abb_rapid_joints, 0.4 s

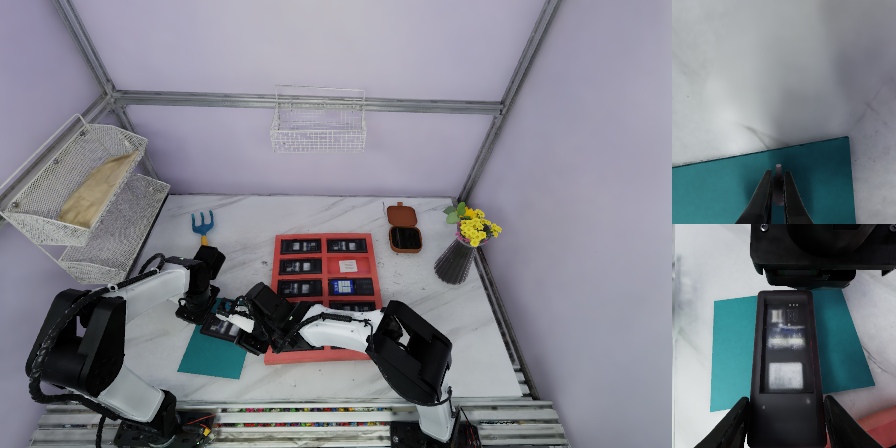R joints 63 111 72 -7 -10 -12, 206 161 78, 15 67 -73, 98 -21 0, 55. L joints -9 92 52 -49 -15 -85, 266 303 36, 6 25 -97, 97 -24 0, 9. Camera -98 -54 862, 65 0 -76, 3 -100 3
T_ROB_R: MoveAbsJ [62.8,111.1,71.9,-7.4,-9.6,-11.7], vmax, fine, tool0;
T_ROB_R: g_MoveTo 54.7;
T_ROB_L: MoveAbsJ [-9.0,92.2,52.2,-48.7,-15.2,-85.4], vmax, fine, tool0;
T_ROB_L: g_MoveTo 8.8;

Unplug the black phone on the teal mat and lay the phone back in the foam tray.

T_ROB_R: MoveAbsJ [53.6,107.5,69.7,-12.1,-18.0,-21.5], vmax, fine, tool0;
T_ROB_R: g_MoveTo 40.3;
T_ROB_L: MoveAbsJ [-11.1,96.5,54.4,-48.1,-15.3,-88.5], vmax, fine, tool0;
T_ROB_L: g_MoveTo 0.0;
